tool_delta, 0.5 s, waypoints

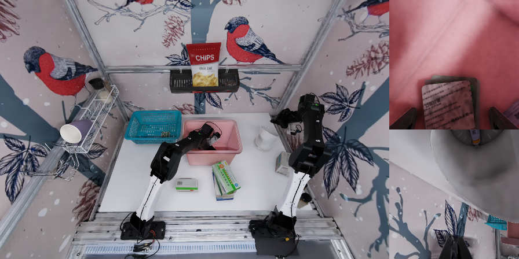R 456 669 638, -44 74 51, -64 14 -76, 4. L 88 866 563, 34 90 26, 59 1 -81, 76. Camera 886, 0 76 65, 100 0 0

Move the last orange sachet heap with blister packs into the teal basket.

R500500500500500500500 L501499504500501499501
